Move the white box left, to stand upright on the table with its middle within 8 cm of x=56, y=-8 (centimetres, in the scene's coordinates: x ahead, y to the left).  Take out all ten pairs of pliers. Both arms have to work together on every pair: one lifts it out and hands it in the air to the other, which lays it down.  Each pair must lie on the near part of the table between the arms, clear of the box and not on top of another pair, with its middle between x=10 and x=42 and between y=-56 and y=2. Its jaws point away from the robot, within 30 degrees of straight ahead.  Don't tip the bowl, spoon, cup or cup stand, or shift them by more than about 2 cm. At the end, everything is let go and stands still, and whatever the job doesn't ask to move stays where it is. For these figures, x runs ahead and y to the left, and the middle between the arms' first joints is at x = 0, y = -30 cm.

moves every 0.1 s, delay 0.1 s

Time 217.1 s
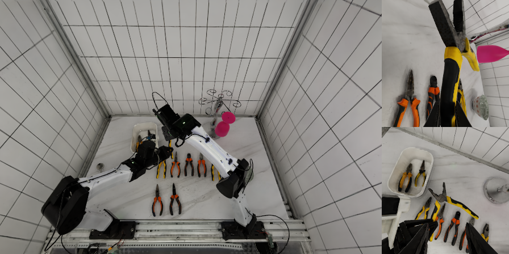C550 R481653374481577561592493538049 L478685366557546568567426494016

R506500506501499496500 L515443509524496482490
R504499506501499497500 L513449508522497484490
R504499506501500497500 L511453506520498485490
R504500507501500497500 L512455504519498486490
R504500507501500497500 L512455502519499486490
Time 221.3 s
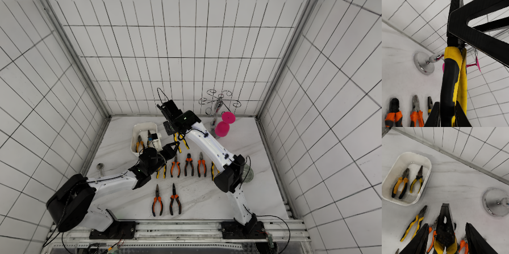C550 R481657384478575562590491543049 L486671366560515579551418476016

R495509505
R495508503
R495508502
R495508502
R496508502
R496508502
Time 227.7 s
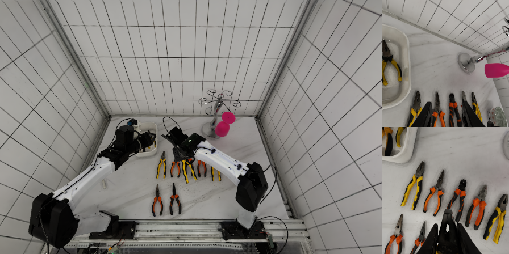C550 R494683353485591539595502531025 L451670377540555573584447494036

R505530462489506504490 L468548506477500521500
R505531461488506504490 L467548506477500521500
R504531462488505504490 L467547505477499521500
R505532462488505504490 L465547505477499521500
R506533461488505503490 L464548504477498522500
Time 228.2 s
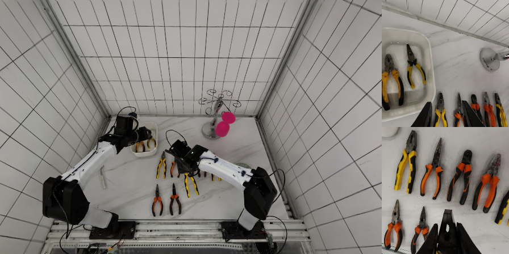C550 R498694340486595529597507524025 L442674385528570566593464499036

R506532462488505503490 L463547503477498521500
R505537466488505503490 L462547503476498522506
R503539471490504503490 L461546503475498522506
R502538476491504502490 L463545500476498521500
R499535482493502502490 L468544494478498518500
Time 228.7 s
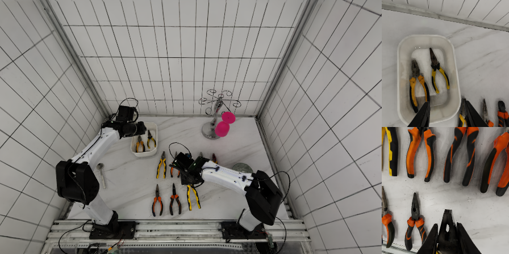C550 R502707330486597521598510518025 L432678395510581557599485504041

R497530488495501502490 L474542487480498514500
R496529491496501502490 L479538486481498511500
R498528491495500500490 L481535487483498510500
R499528490495500499490 L483534488484498508500
R500526490494500498490 L485534486484497507500
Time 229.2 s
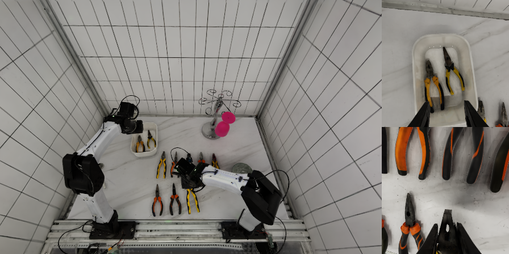C550 R501713329483596522598514517025 L427680397502585552600495505041

R502525489494500498490 L487534485485497506500
R502524489494499498490 L489533485486497505500
R503524488494499497490 L490533485486498505500
R504525488494499497490 L490532485486498504500
R504524488494499497490 L490532485486498504500
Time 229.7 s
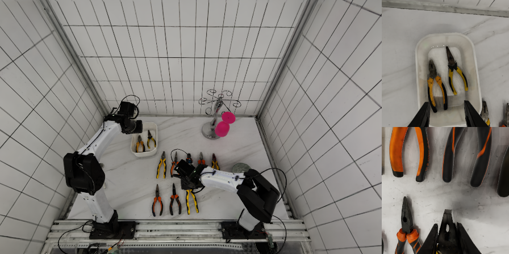C550 R500716330482596522598515517025 L426682397500586550600497505041

R504521487494499497490 L491529486488498504500
R504518487494499497490 L494519488491498503500
R504516488494499497490 L497510491495499501500
R505516487493499496490 L499506494497499500500
R505517487493499496490 L500504497
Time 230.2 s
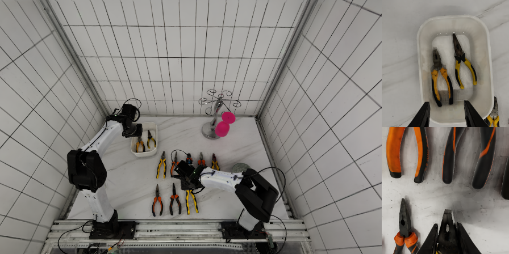C550 R500717330481596523597515517025 L424688394496591541600501507041

R506517487493499496490 L500503498
R505514488494500496490 L500502499
R504509491496500498490
R502504494
R503502497
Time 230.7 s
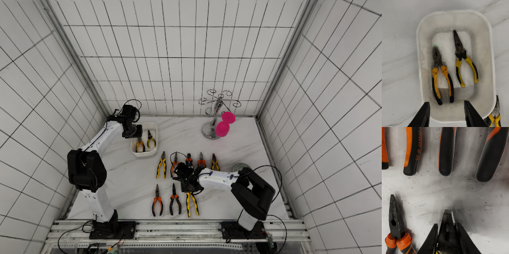C550 R500721327483597518598514517025 L424689393496591540600501507041

R502500499
hold
hold
hold
hold
hold
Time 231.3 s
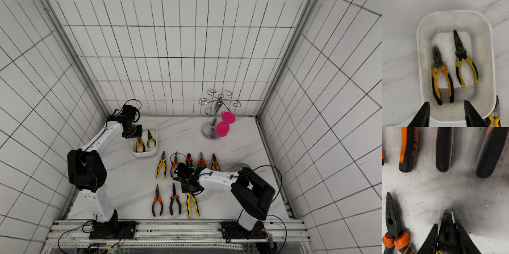C550 R501722326484597517598513516025 L424689393496591540600501508041

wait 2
R500499501500500500518 L504508509500498500500
R500499501500500500518 L506517517499495500500
R500499501500500500516 L509526526497493500500
L511528532498491500500
L513525534499490500500
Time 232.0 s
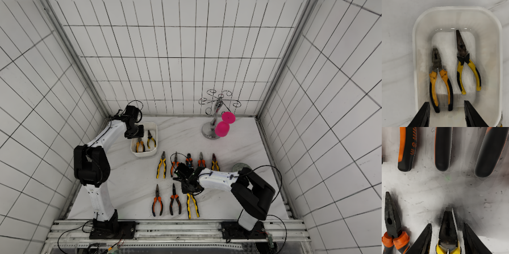C550 R501722326484597516598513516041 L424698399494593536599501514041

R500493501501500501500 L514524532499489500500
R499487501502500502500 L514524532499489500500
R499481502503500504500 L512526529498489501500
R498470502505500506500 L509530524497490501500
R498465502506500507500 L507532520496492501500
